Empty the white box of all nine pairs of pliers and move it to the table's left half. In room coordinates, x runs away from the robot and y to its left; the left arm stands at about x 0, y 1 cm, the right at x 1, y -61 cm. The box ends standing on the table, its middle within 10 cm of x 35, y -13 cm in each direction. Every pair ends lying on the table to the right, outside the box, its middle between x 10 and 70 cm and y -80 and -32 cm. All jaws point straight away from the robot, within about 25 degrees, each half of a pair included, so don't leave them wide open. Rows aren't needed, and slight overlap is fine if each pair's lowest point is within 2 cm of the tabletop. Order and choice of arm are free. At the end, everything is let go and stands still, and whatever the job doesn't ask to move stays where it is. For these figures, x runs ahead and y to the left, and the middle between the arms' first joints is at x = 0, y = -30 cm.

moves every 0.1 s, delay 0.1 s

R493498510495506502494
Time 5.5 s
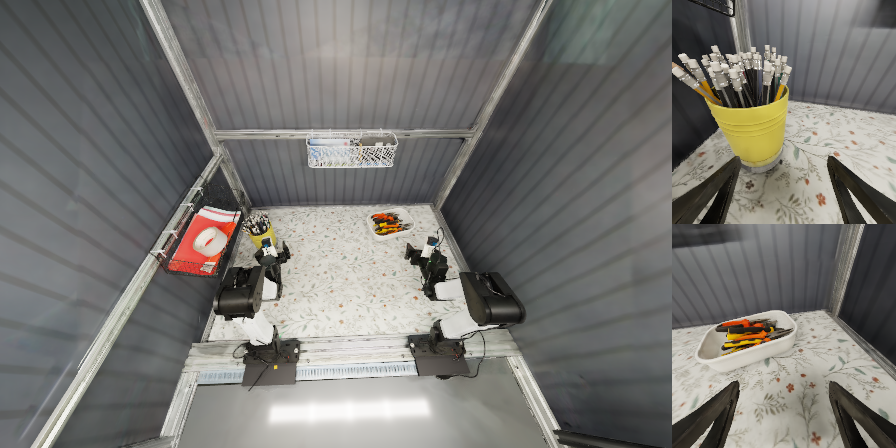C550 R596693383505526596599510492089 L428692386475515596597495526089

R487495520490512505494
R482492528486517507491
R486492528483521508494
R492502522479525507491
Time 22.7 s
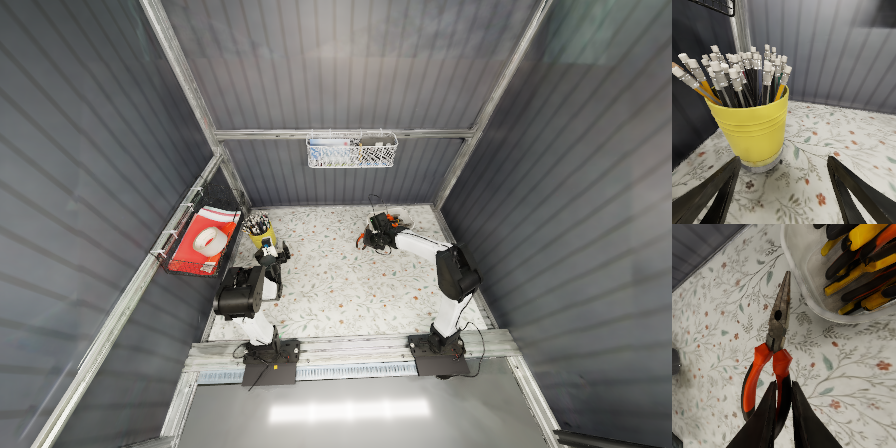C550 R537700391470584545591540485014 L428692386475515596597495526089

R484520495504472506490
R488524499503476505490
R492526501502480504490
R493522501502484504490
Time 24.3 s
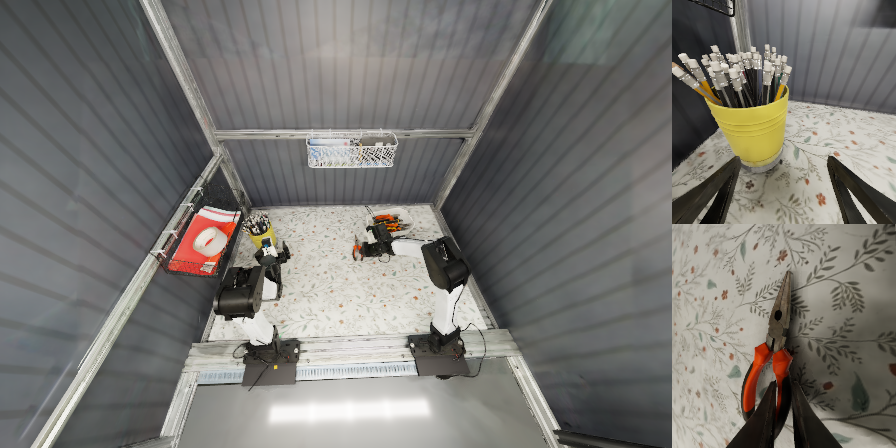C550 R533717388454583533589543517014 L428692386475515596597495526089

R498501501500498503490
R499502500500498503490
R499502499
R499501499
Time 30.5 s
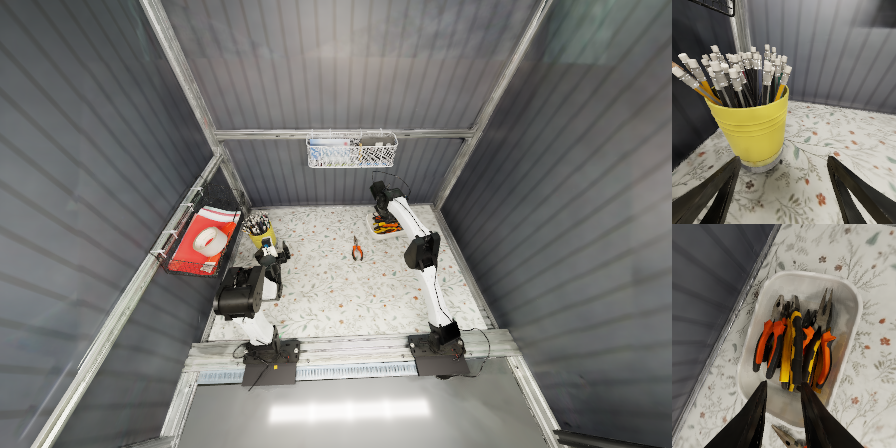C550 R566689425529587541549523416032 L428692386475515596597495526089

hold
hold
R510510502496501506500
R520520504493502512500
R519521503493502511500
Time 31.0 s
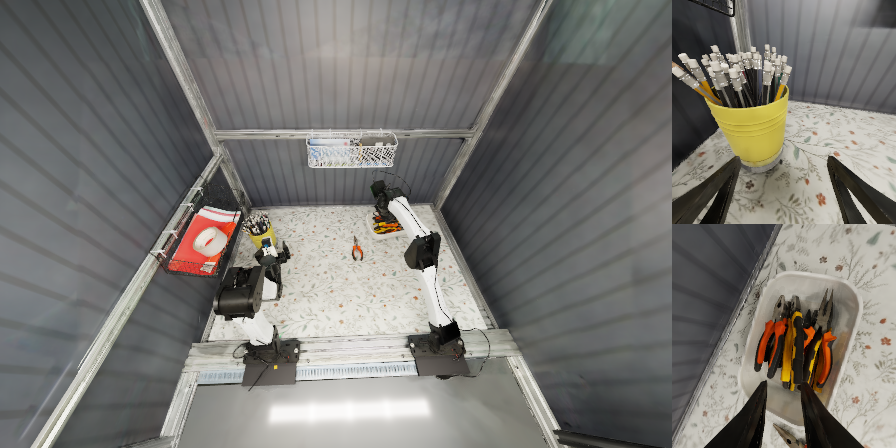C550 R567688425527587541548525416032 L428692386475515596597495526089

R518530503492501511500
R509535503491499511500
R502539503491498511500
R499534503492497508500
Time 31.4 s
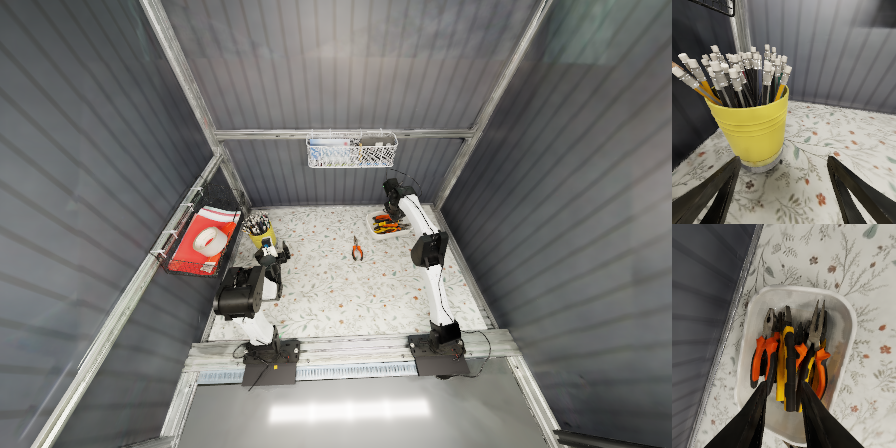C550 R576690427520591537540527412032 L428692386475515596597495526089

R498538502492497505500
R499539501492497503500
R499539501492497502500
R499539501493497501500
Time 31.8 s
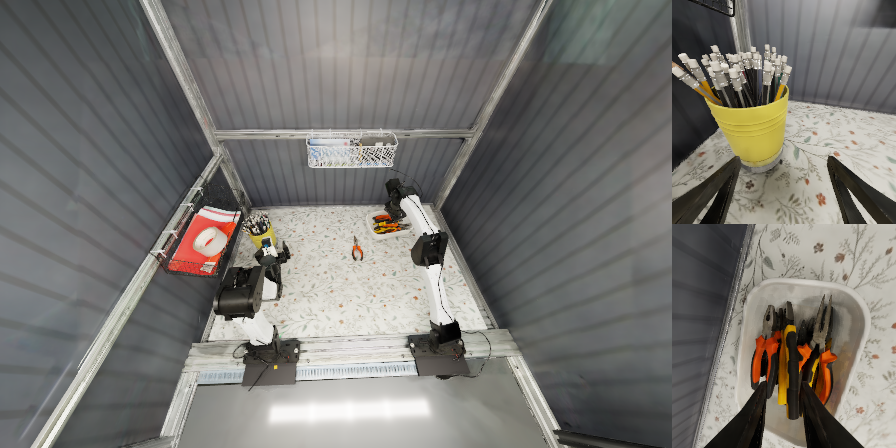C550 R576693428515592535539527412032 L428692386475515596597495526089

R500539502493497501500
R500537502494497500500
R500536503494497500500
R500536502494497500500
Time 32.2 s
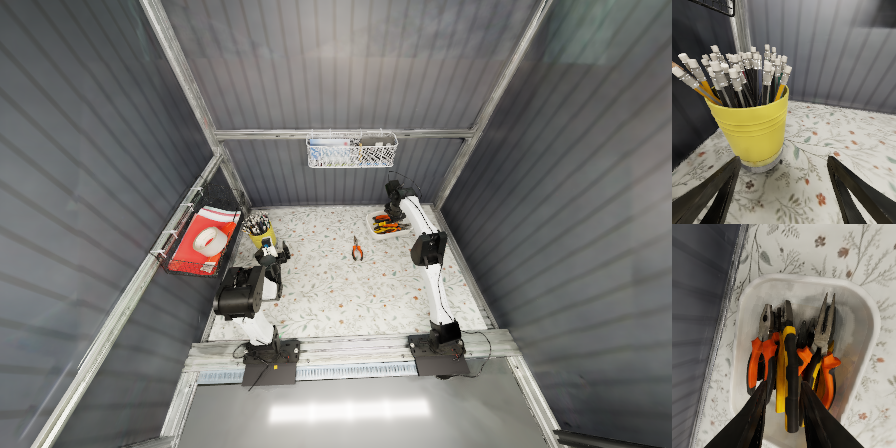C550 R576696429515593534539527412032 L428692386475515596597495526089

R500535501493497500500
R500531500494498501500
R500527500495498501500
R499526497494498501500
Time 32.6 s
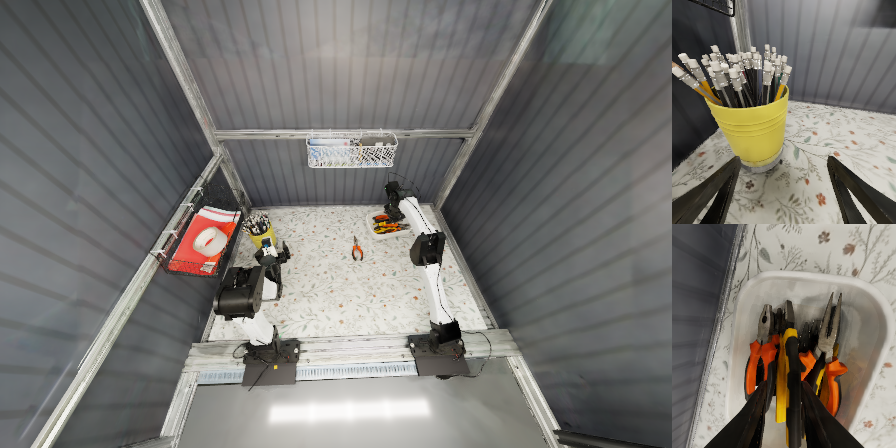C550 R576699430515593534539526412032 L428692386475515596597495526089

R499526497494498501500
R499524498495498501500
R499523498495498500500
R499519498496498500500
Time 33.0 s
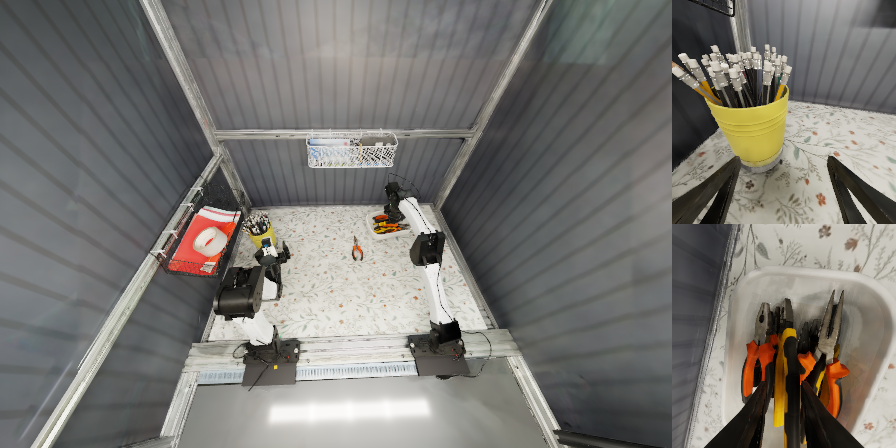C550 R576701430514594532540525412032 L428692386475515596597495526089

R499512499497499500500
R499504499
R500501500
hold
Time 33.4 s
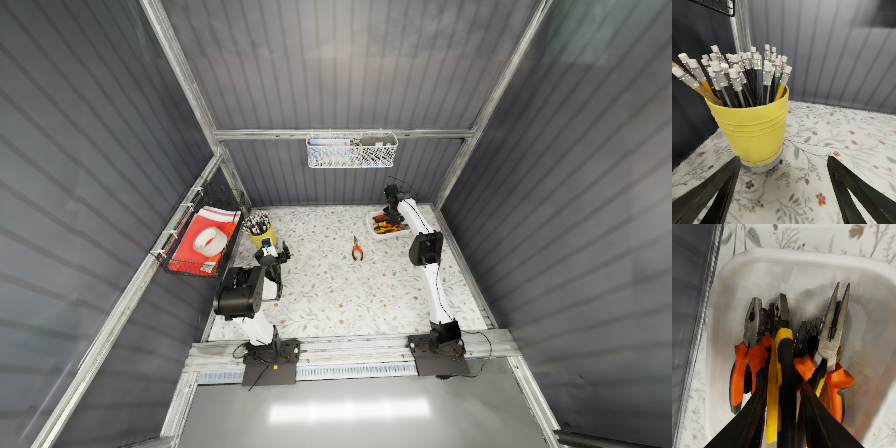C550 R576705429514595530541522411032 L428692386475515596597495526089

hold
R500501500500500500467
R500501500500500500467
R498500504502500500484
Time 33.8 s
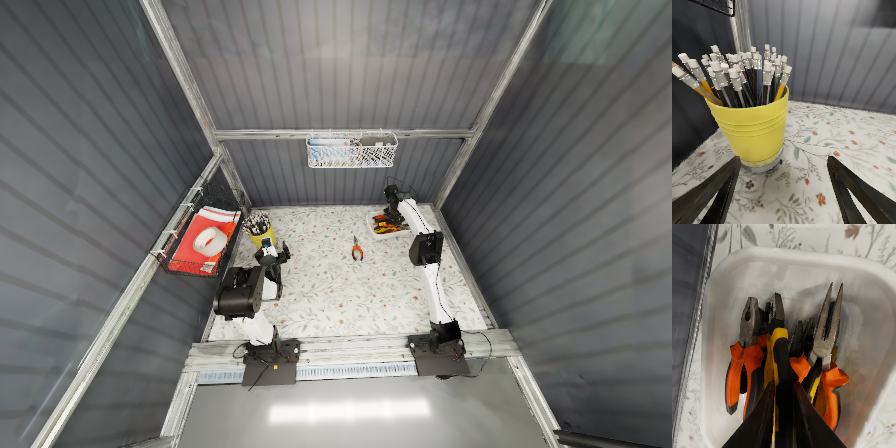C550 R577705428514595528541520411017 L428692386475515596597495526089

R498500503502500500484
R499500503502501501484
R499495504509501500490
R499490504517501500490
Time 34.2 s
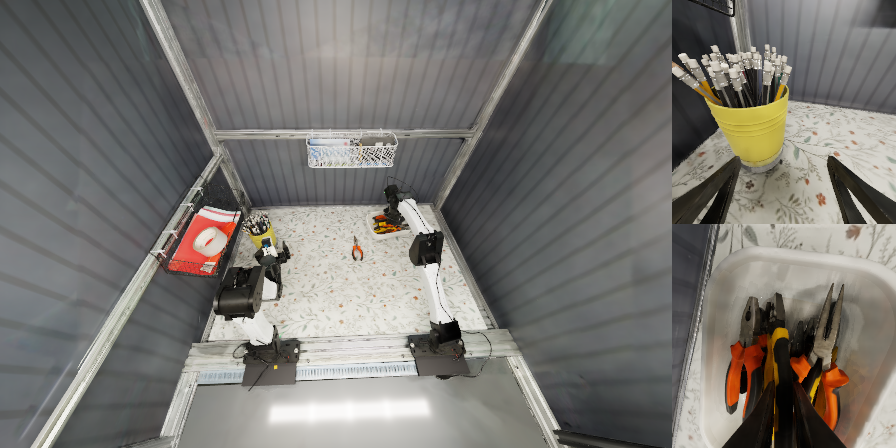C550 R577705428514595529542521411017 L428692386475515596597495526089

R499483507525501499490
R500479509528502499490
R501475510529503497490
R501470511530503497490
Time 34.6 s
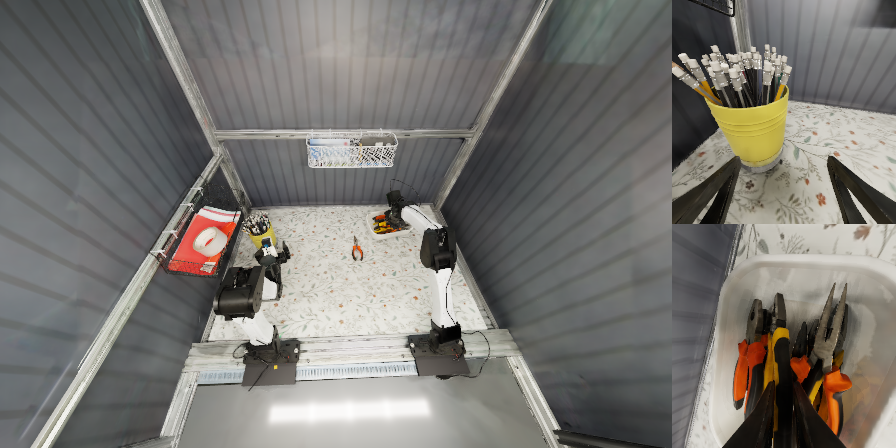C550 R577705428512588546541538417017 L428692386475515596597495526089

R502465510531503497490
R502460511533503497490
R502456512534503497490
R502451513535503496490
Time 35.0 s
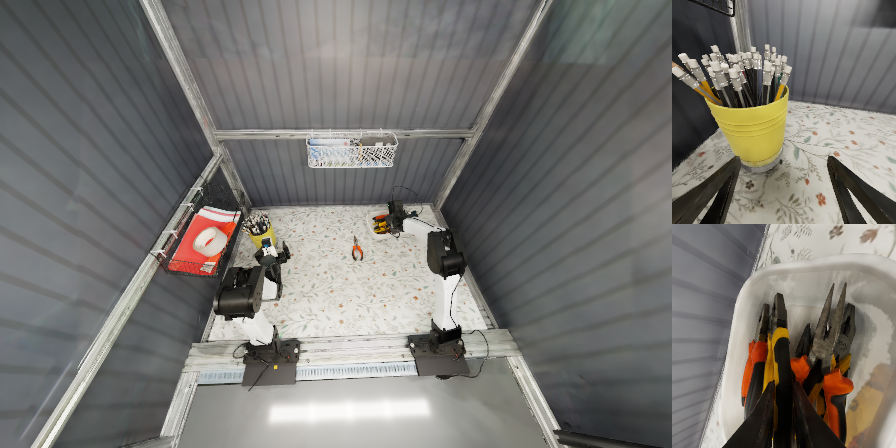C550 R577705427514575565540555427017 L428692386475515596597495526089

R502446514536503496490
R502442515537502496490
R502439515539502496490
R502436515540503497490
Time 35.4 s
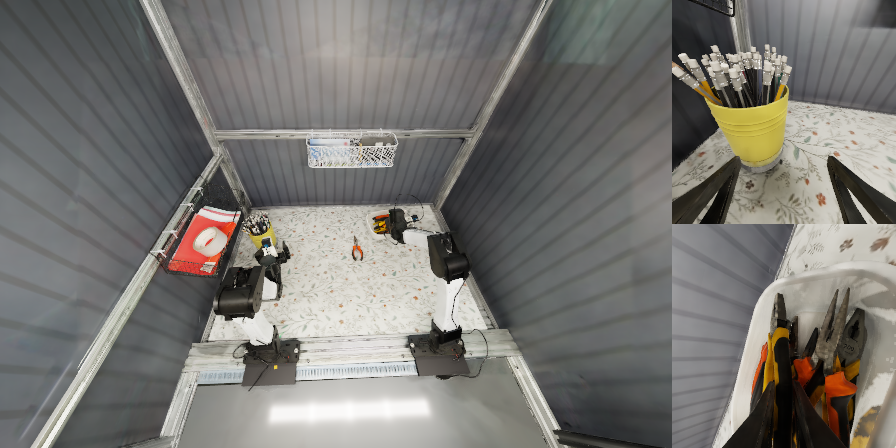C550 R577703428515558580541570442017 L428692386475515596597495526089

R502435513541503497490
R502434512541503497490
R502434512542504498490
R501433511542504499490
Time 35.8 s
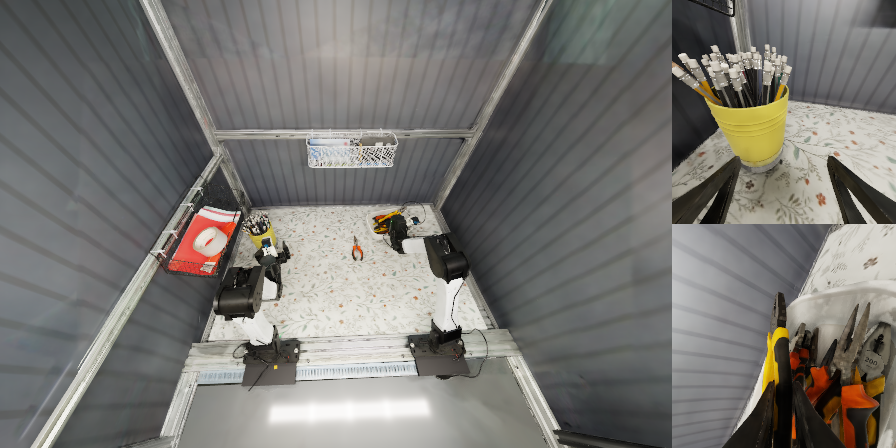C550 R577698429516535592543581461017 L428692386475515596597495526089

R500436508535503500490
R500440505528503500490
R500444503522502501490
R500446504519502502490
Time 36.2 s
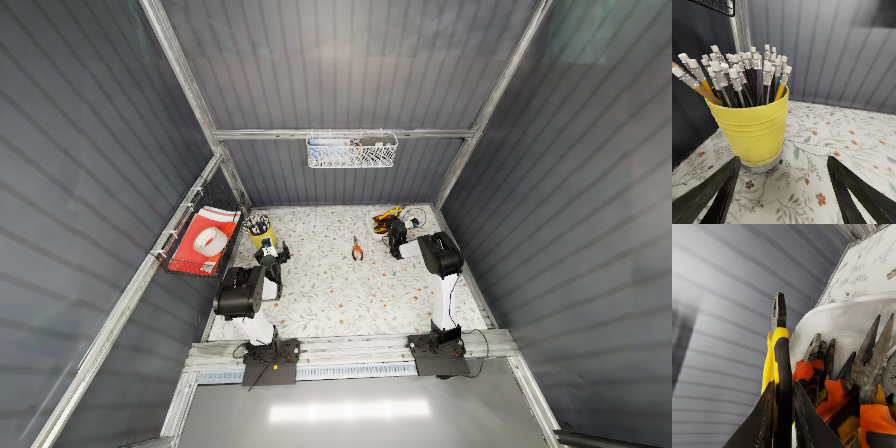C550 R577695430517518597545586475017 L428692386475515596597495526089

R500448504518502502490
R500450504517502502490
R499453504516502502490
R499458503514501502490
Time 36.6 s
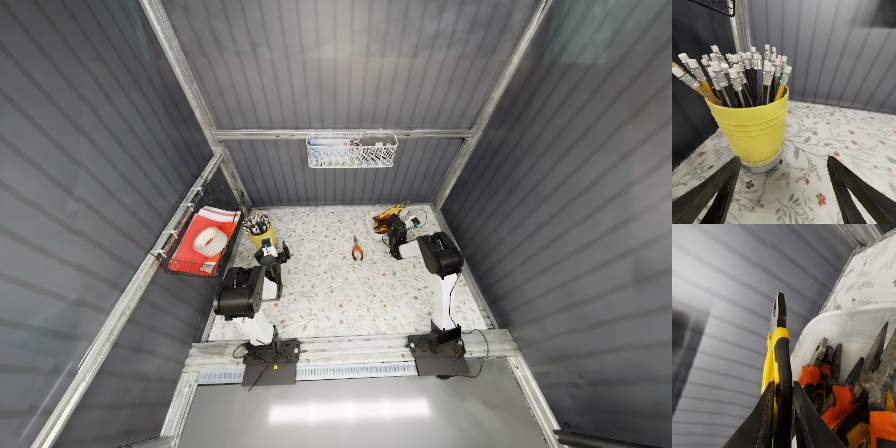C550 R578692431519513597545587479017 L428692386475515596597495526089

R498463503511500502490
R498469503509500502490
R499478501506500502490
R499488500503499501490
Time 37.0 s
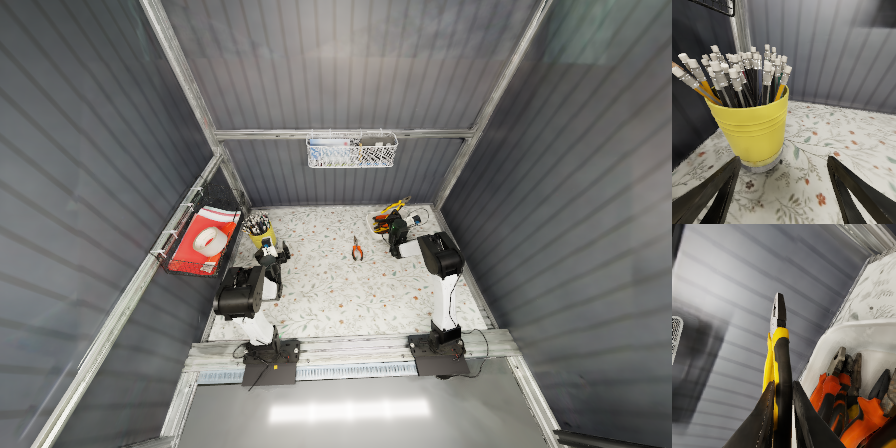C550 R577684432520504598544589488017 L428692386475515596597495526089

hold
R499507500
R499509500497499500490
R500509500497499500490
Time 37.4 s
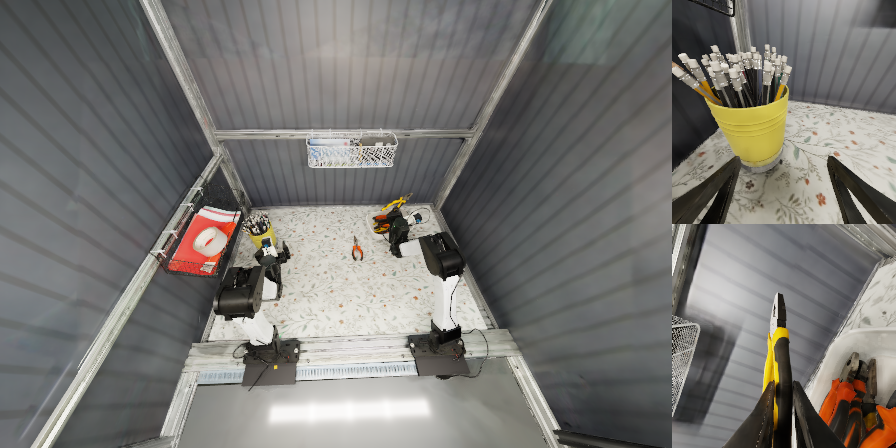C550 R577680432520500598543590491017 L428692386475515596597495526089

R500508500497500500490
R500508500497500500490
R500508500
R500507500
R500505500
R500504500
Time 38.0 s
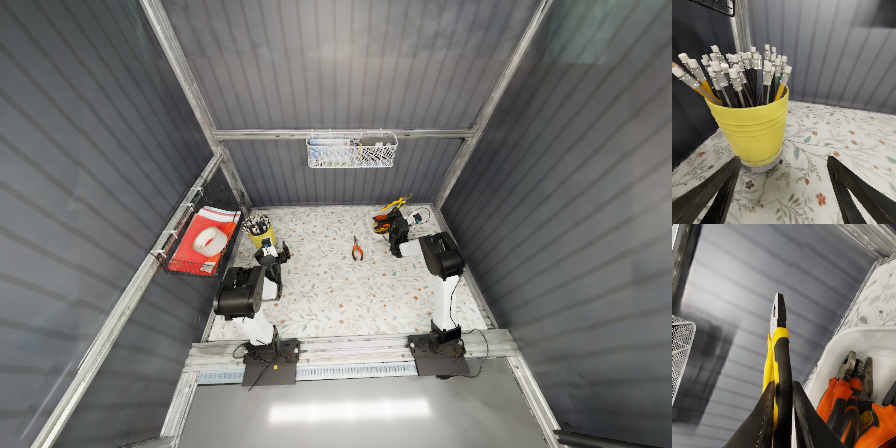C550 R577681432520502598543590489017 L428692386475515596597495526089

R500503500
R501502500
R500502500
hold
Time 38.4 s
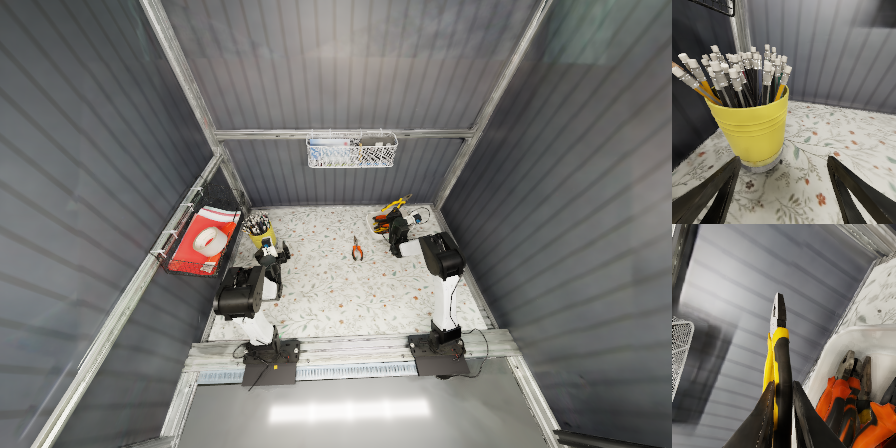C550 R577682432520503598543590489017 L428692386475515596597495526089

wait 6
R495503486498495500490
R490505471495491500490
R486504460494487500490
R482492458496486501490
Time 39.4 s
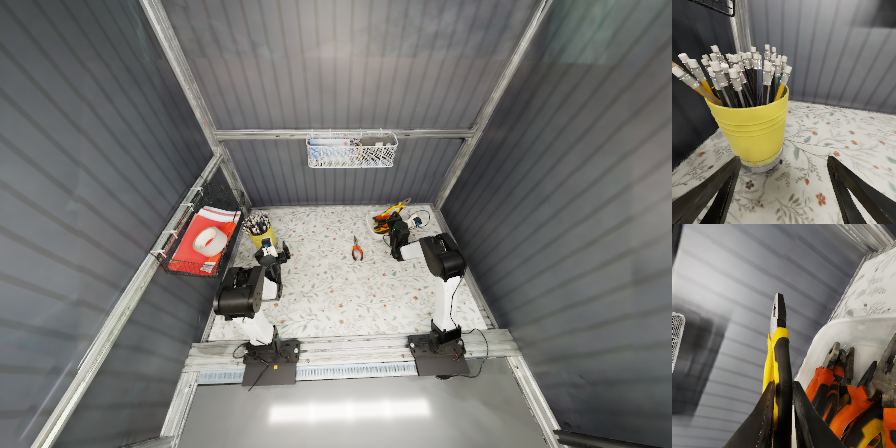C550 R577687426516509598544588485017 L428692386475515596597495526089

R479484459498484502490
R478486459498484502490
R479493458496484502490
R479499458494484502490
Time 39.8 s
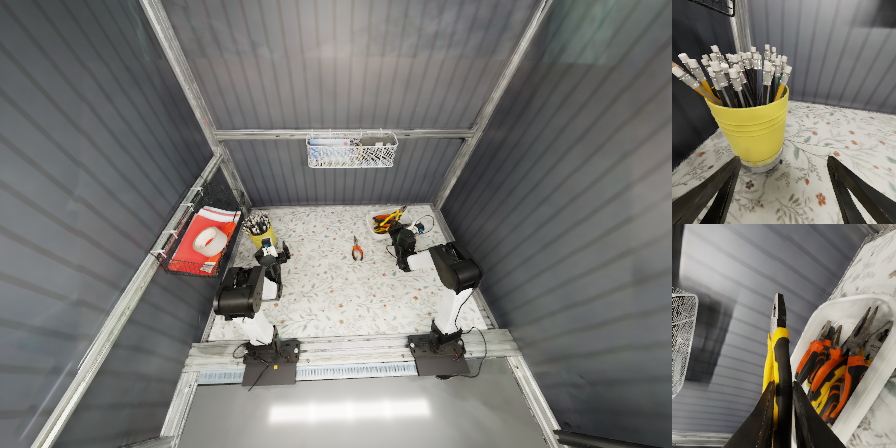C550 R572685412502514599545588487017 L428692386475515596597495526089

R479502457493484501490
R479502457493483501490
R479502456493483501490
R480503456493484501490
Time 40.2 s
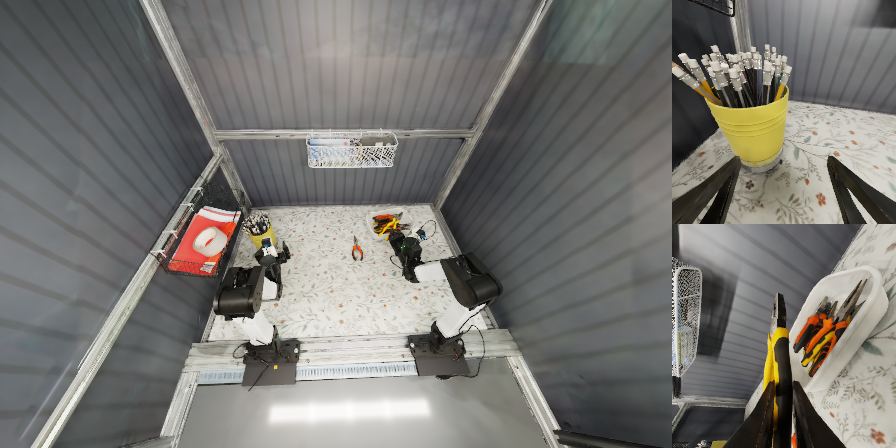C550 R567686399487521597546588487017 L428692386475515596597495526089

R479505455492484501490
R479506455492484501490
R480508455491484501490
R481511455491483500490
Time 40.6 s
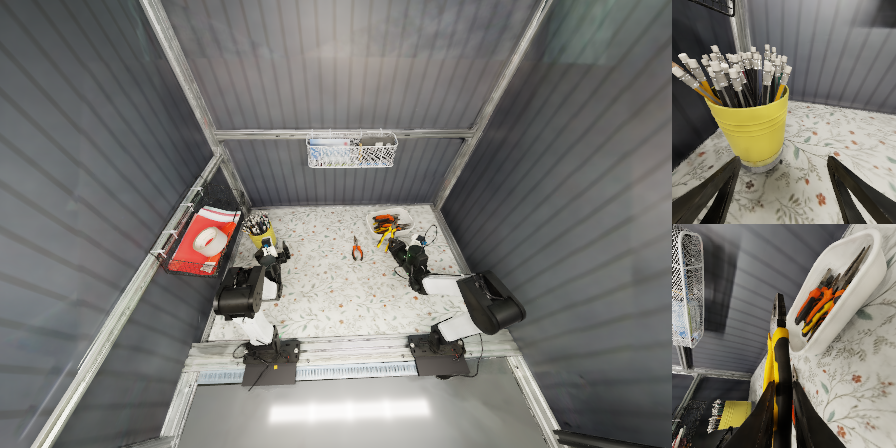C550 R562686385472527592547588489017 L428692386475515596597495526089

R481514454490483500490
R482516457490484500490
R482522457489482499490
R483527458488481499490
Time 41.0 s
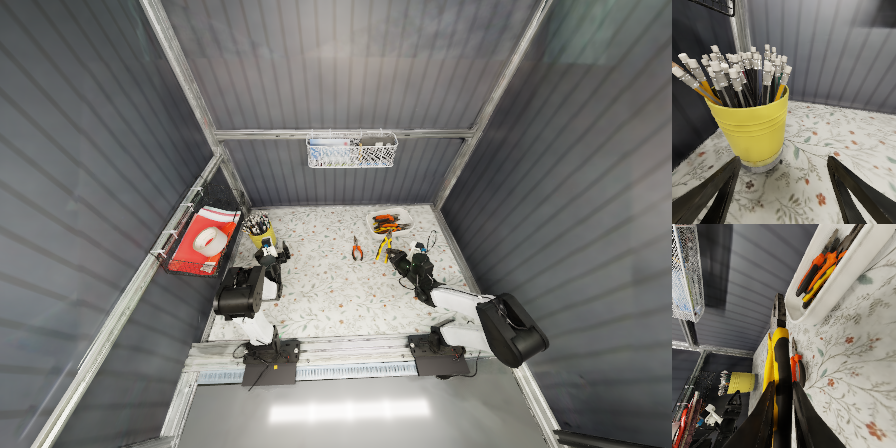C550 R558687371458533585548587490017 L428692386475515596597495526089

R487526465490484499490
R487532468490483499490
R488535471491481499490
R490529478493483499490
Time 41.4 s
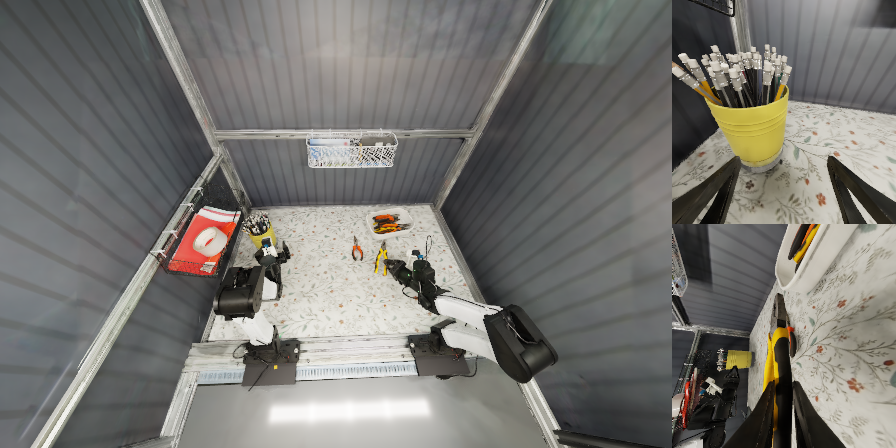C550 R554695361446541574549586488017 L428692386475515596597495526089

R492530484494484500490
R492524490498486501490
R492522493500486501490
R493517493501487501490
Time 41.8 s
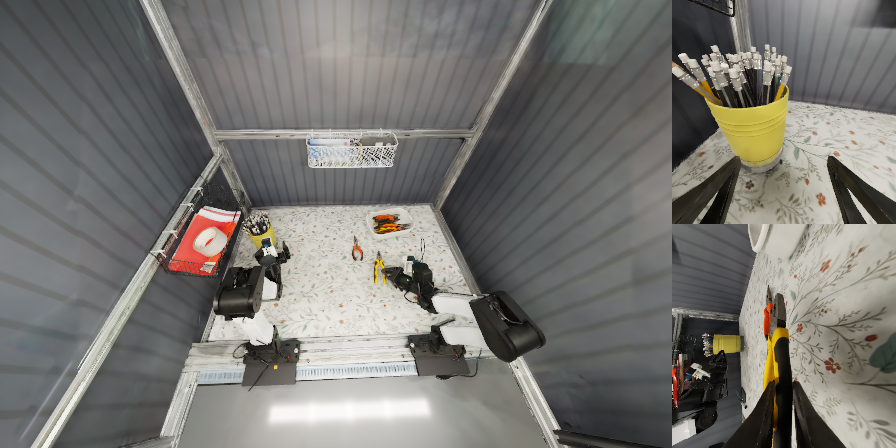C550 R553706356439550561551584483017 L428692386475515596597495526089

R493507496504489502490
R493502499506492502490
R494503499506494502490
R496505498505495501490
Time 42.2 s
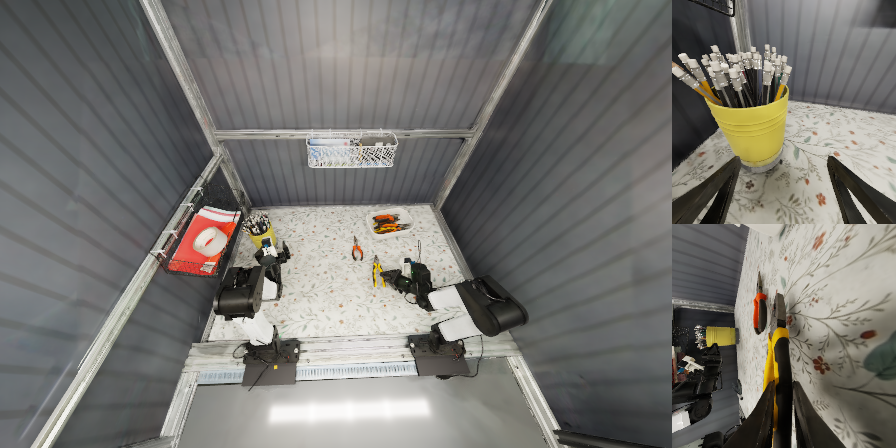C550 R552711355434550557552584485017 L428692386475515596597495526089

R497506497504496501490
R497505497504496501490
R497505498504496501490
R497505497503496501490
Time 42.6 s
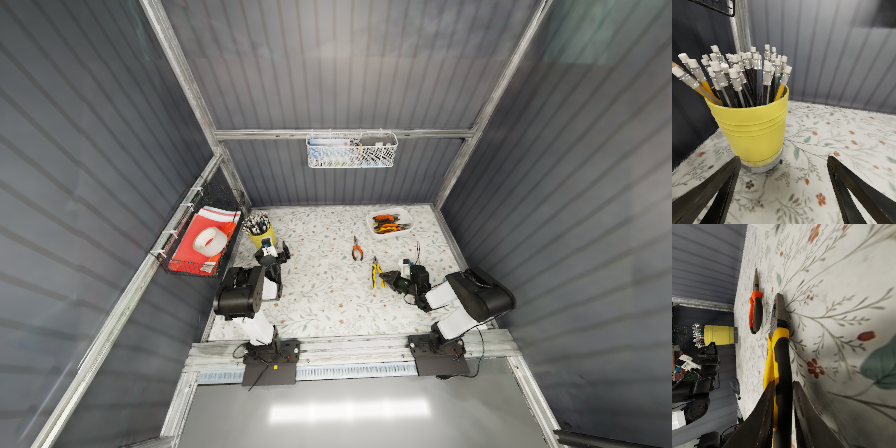C550 R552714355434549556551585486017 L428692386475515596597495526089

R497503497503496501490
R498502496502497500490
R499501495501497500490
R499501494501497500490
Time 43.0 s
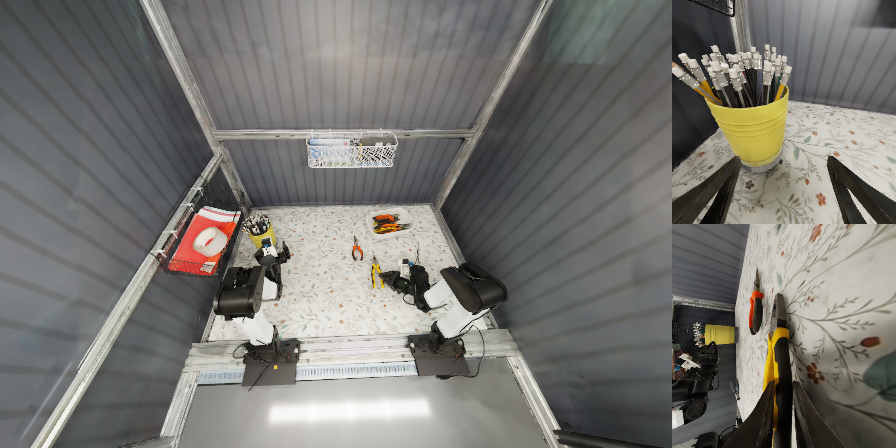C550 R552715356433548557551585488017 L428692386475515596597495526089

R499501494501497500490
R499501494501497500490
R499501496
R499501497
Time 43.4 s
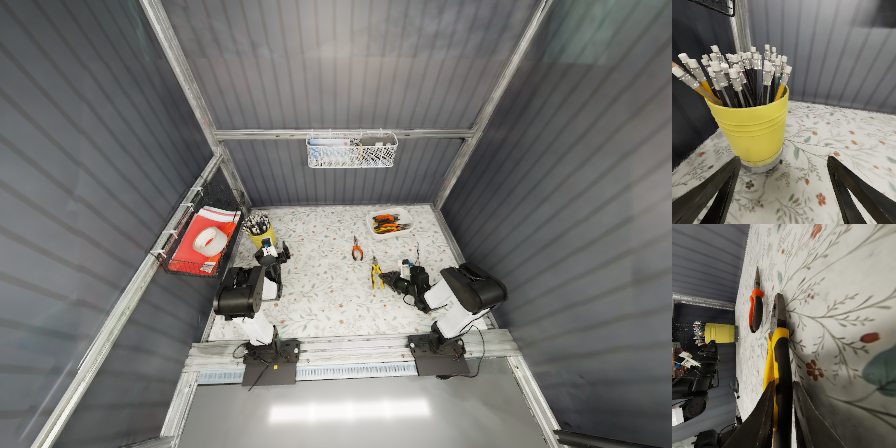C550 R551715355433548556551585489017 L428692386475515596597495526089

hold
hold
R500501500500500500516
R500500500500500500516
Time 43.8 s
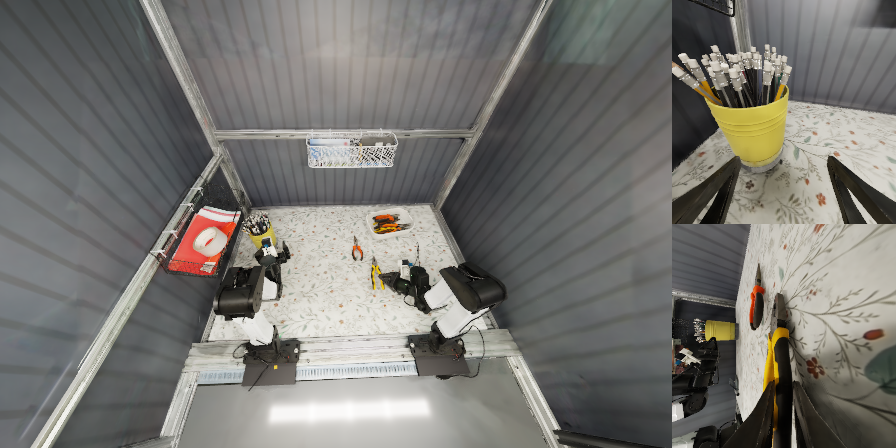C550 R551715355432547556551585490017 L428692386475515596597495526089

R500500500500500500514
R502505498497501499500
R502507497496501499500
R502508497496501499500
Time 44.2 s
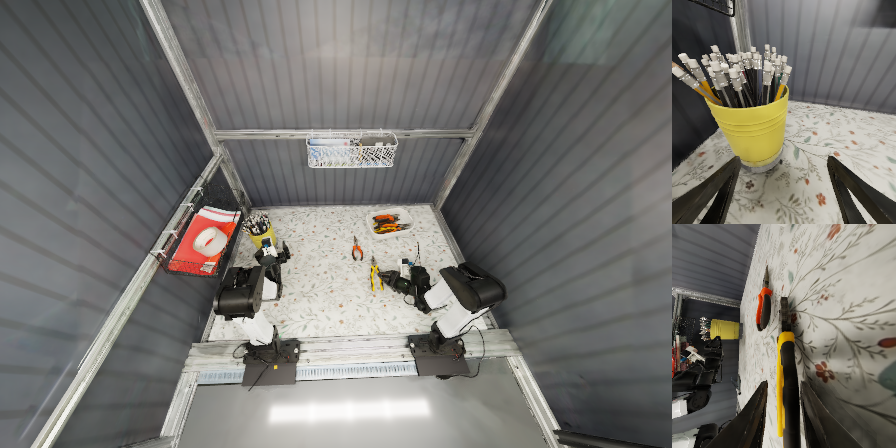C550 R551713355430544556550586494031 L428692386475515596597495526089

R521495498496501499500
R539482498496501499500
R535461498494505496500
R515452491490506493500
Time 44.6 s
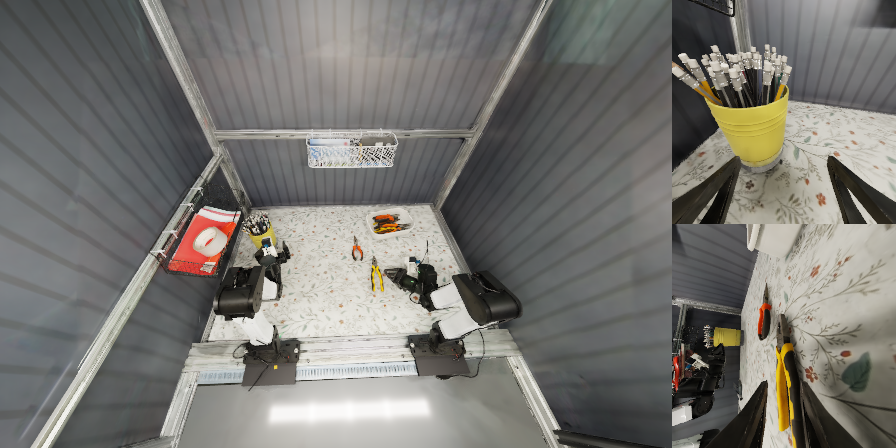C550 R560707359435543563550586493031 L428692386475515596597495526089

R498464489481507491500
R502484495473514489500
R509509509469519488500
R513521520471521488500
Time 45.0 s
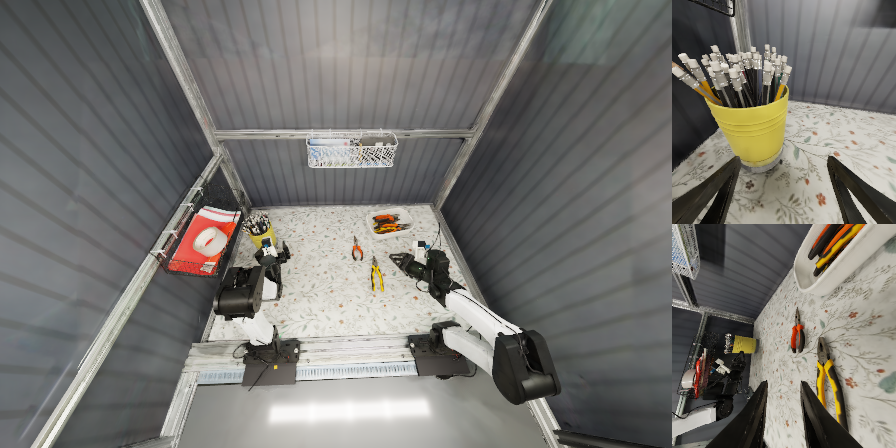C550 R559683362439543567554584494031 L428692386475515596597495526089

R514522520477519489500
R513516526484518490500
R512510531488516491500
R511508538489516491500
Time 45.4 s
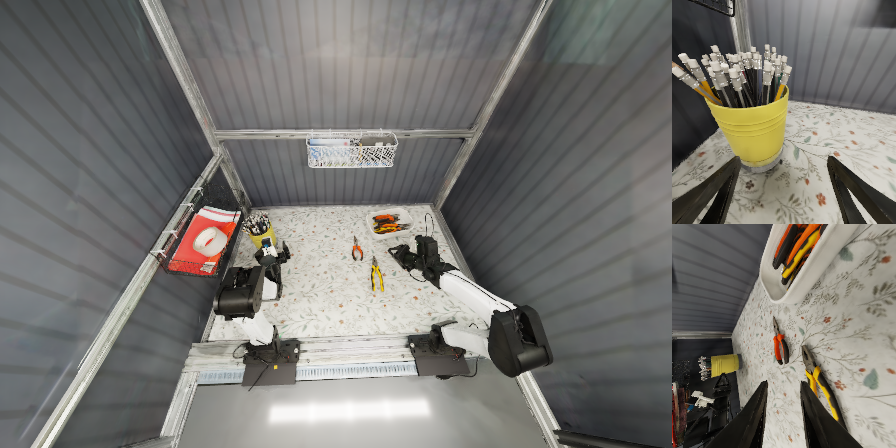C550 R561687371455561564559575470031 L428692386475515596597495526089

R510507541490516491500
R509506541491516491500
R508506539491516491500
R509507538490516491500
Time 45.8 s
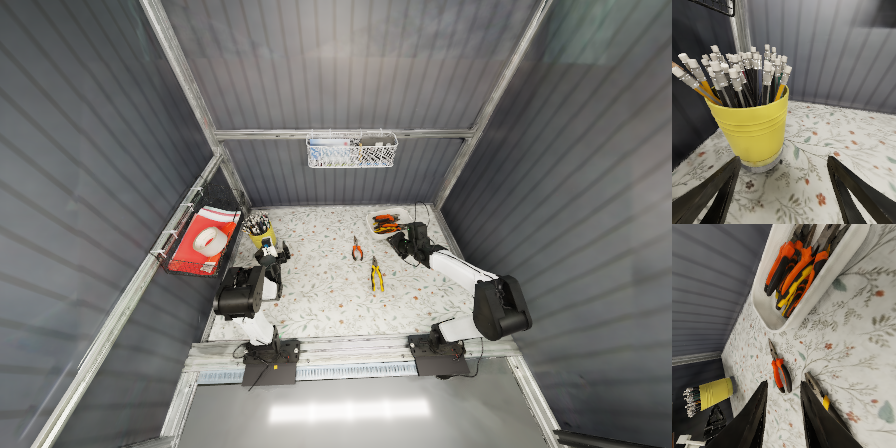C550 R562687387468568565560568458031 L428692386475515596597495526089

R509508537490516491500
R510509536489516490500
R510510535489516490496
R510511534488516490500
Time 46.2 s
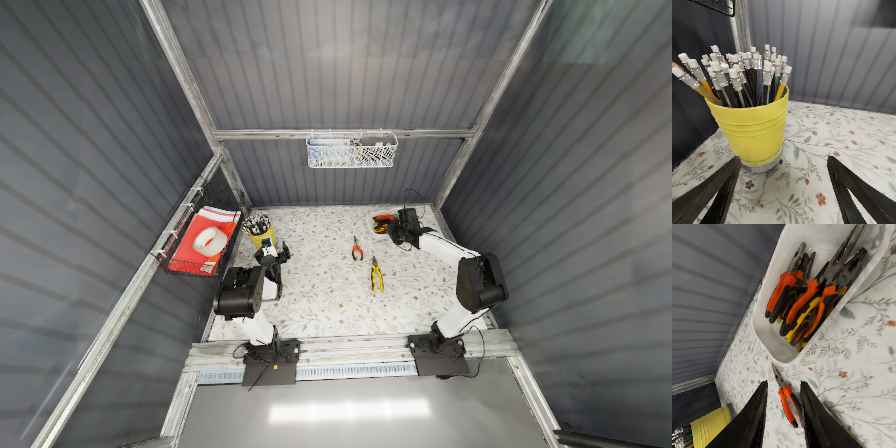C550 R562687403480573565558562448031 L428692386475515596597495526089

R511512533488516490500
R511513531488516489500
R511514530487516489500
R511514525487515489500
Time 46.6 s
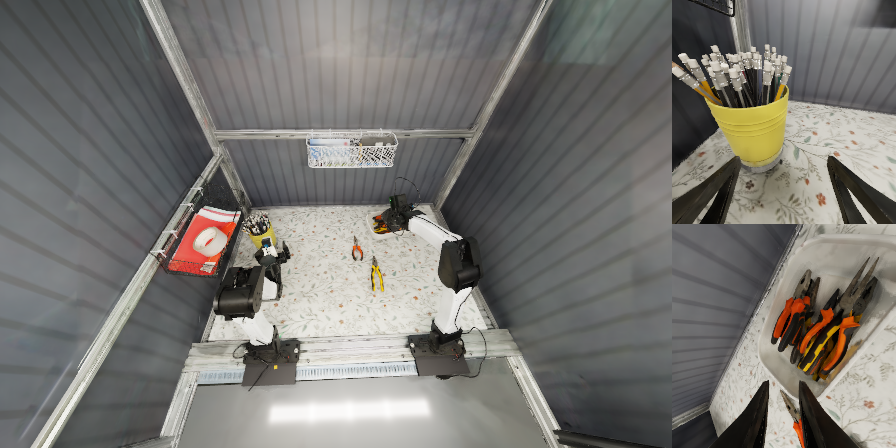C550 R563686419493577564555556438028 L428692386475515596597495526089

R510514512488512491500
R510515505488511491500
R509515502488510491500
R508514505490509492500
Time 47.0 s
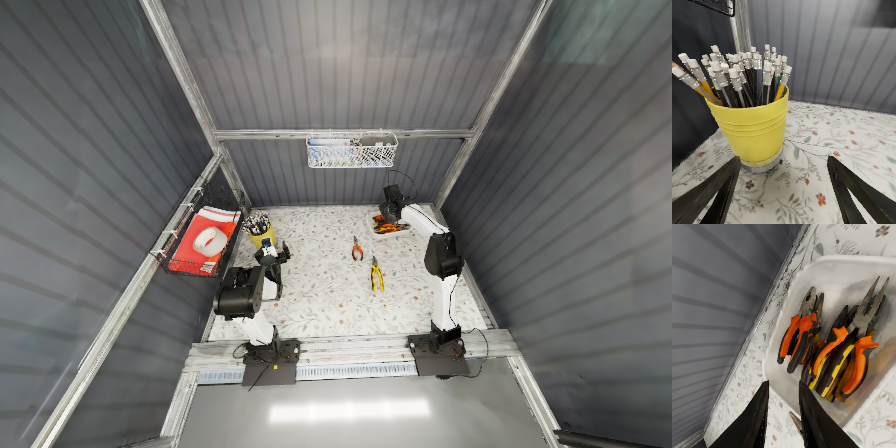C550 R564686429503580560551550431028 L428692386475515596597495526089

R507516502490509492500
R508516496489508493500
R507515496490507493500
R506514494491506494500
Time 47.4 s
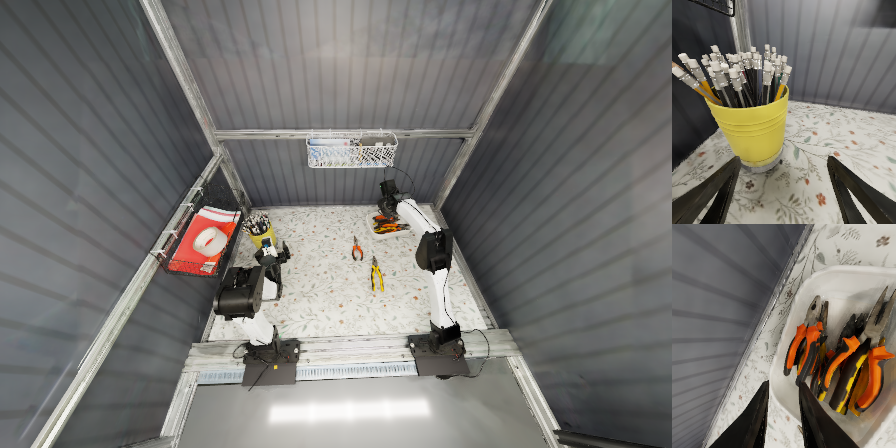C550 R565687435508581558549547427028 L428692386475515596597495526089

R506514493491506494500
R506514494491506494500
R506514494491506494500
R506515490491505494500
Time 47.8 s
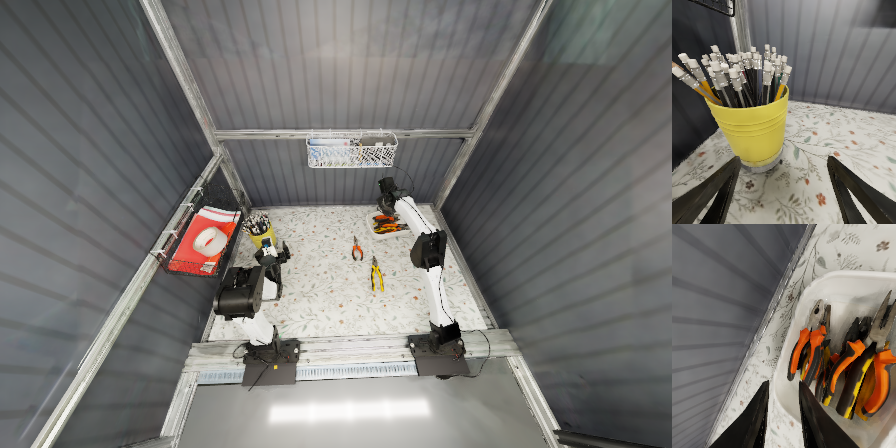C550 R565686438511582557548546425028 L428692386475515596597495526089

R506517485491504494500
R506517483491504494500
R505515486493504495500
R504512487494504495500
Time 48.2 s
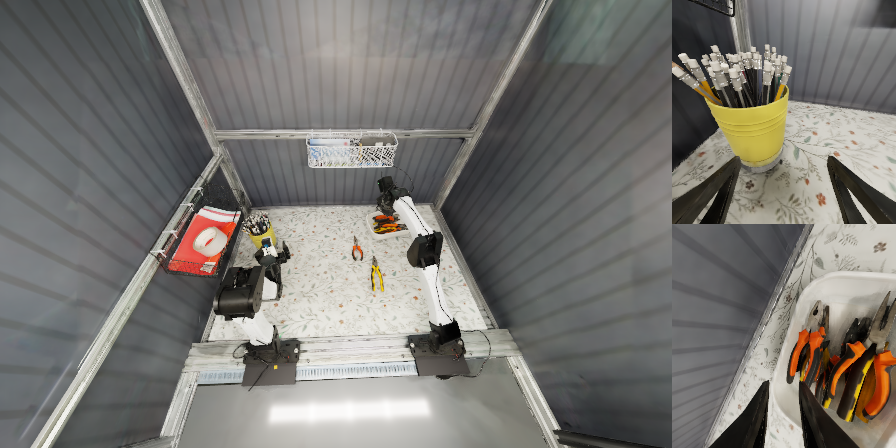C550 R566688439512583555547544423028 L428692386475515596597495526089

R504512488494503495500
R503510489494502496500
R502509492496502497500
R503507496497501498500
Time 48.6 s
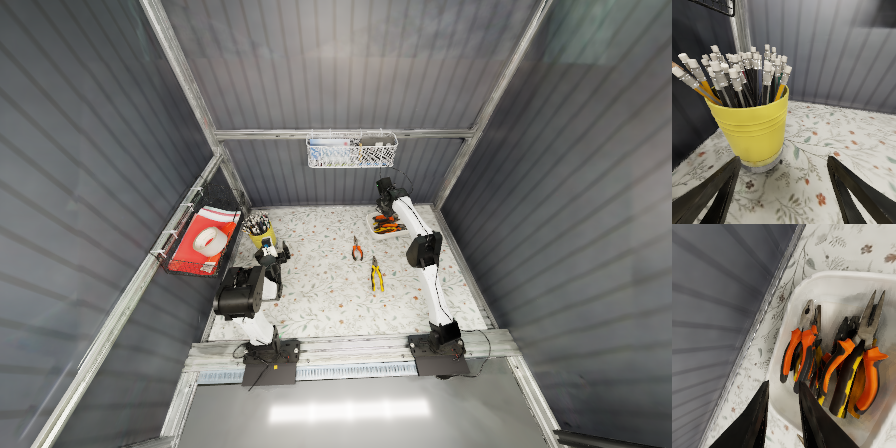C550 R566689436516584551547539421028 L428692386475515596597495526089

R502504499
R500502501
hold
R499497502
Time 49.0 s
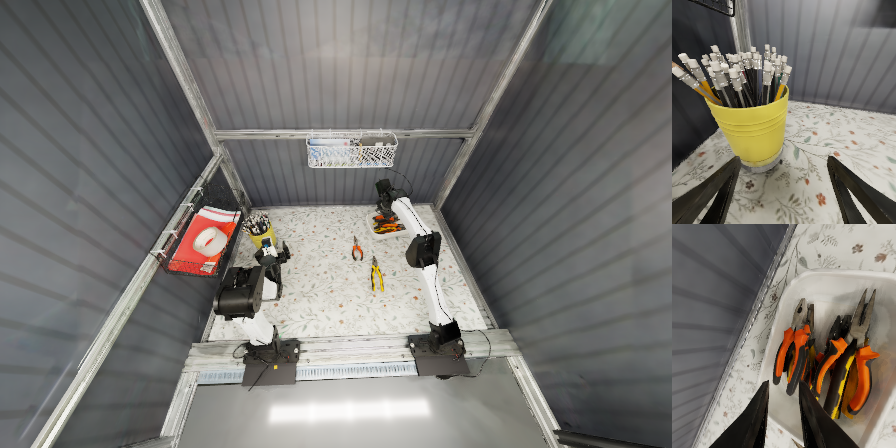C550 R567691435518585549547536419028 L428692386475515596597495526089

R500496501
R500496501
R500496501
R500496501
R500496501
R500496501
R503511499499503500500
R507524497496505499500
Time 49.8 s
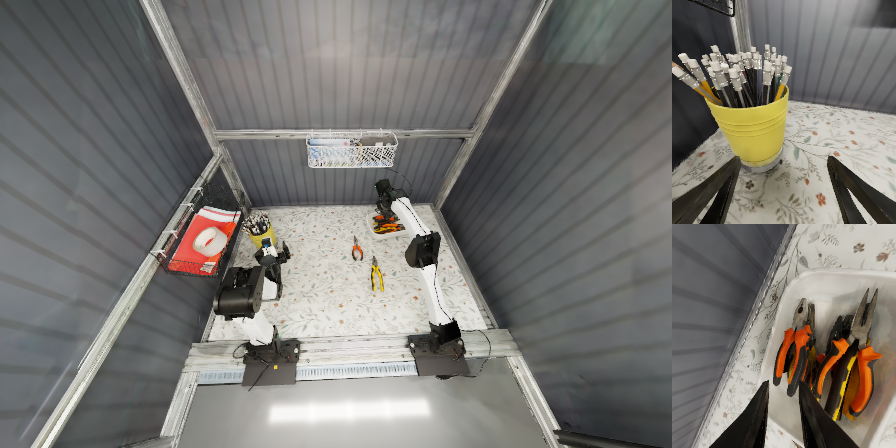C550 R567692435518585549547536419028 L428692386475515596597495526089

R507525497496506498500
R509524501497506498500
R509529503497505498500
R510532503496505498500
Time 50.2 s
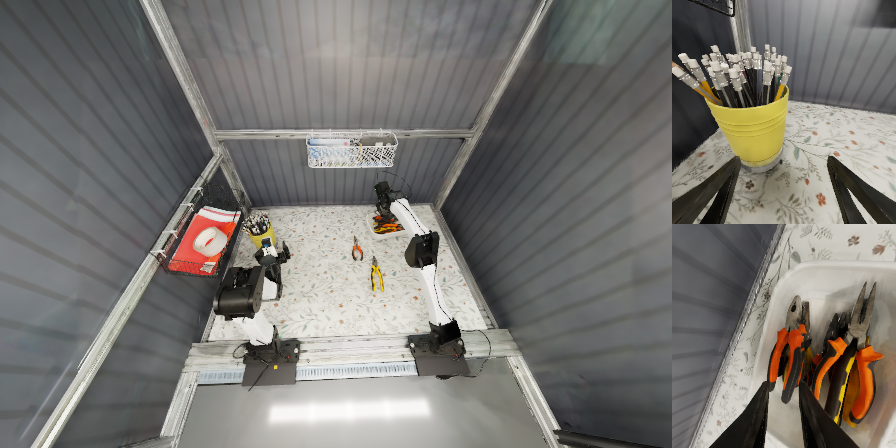C550 R567696435520586546544534417028 L428692386475515596597495526089

R508526501497504498500
R508521504498503498500
R509516505
R509517506
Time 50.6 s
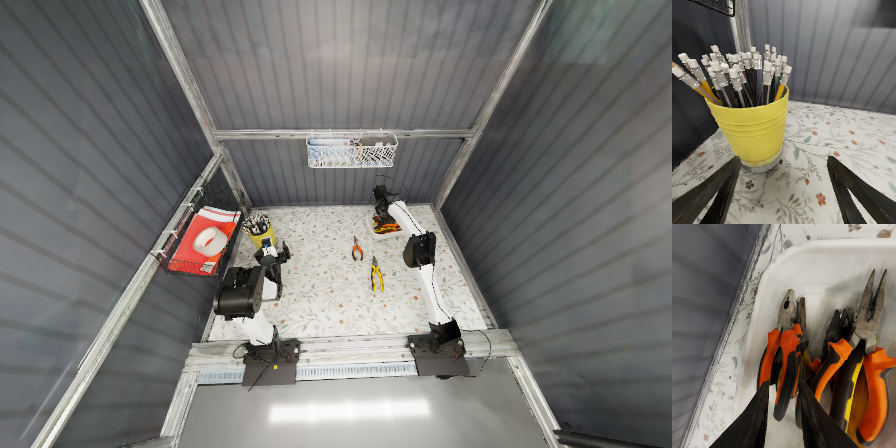C550 R568702435522587544543531416028 L428692386475515596597495526089

R510519504
R509517504
R508516505
R507516506
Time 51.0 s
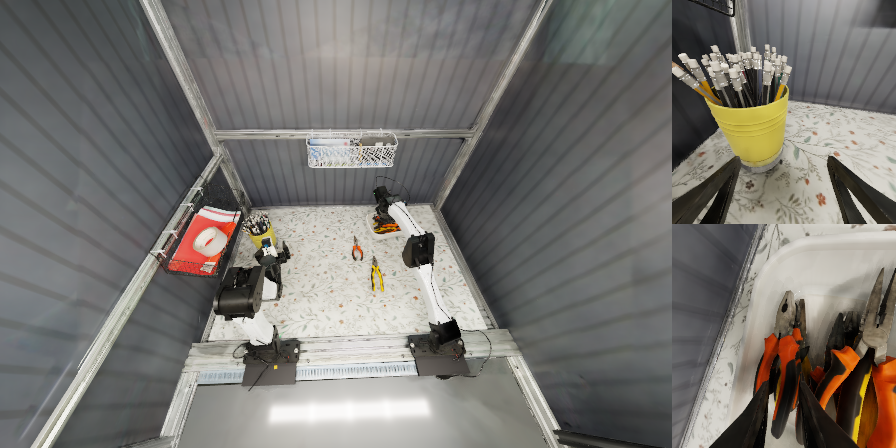C550 R569705436523588543543530415028 L428692386475515596597495526089

R506513505
R505510505
R504508504
R504506503
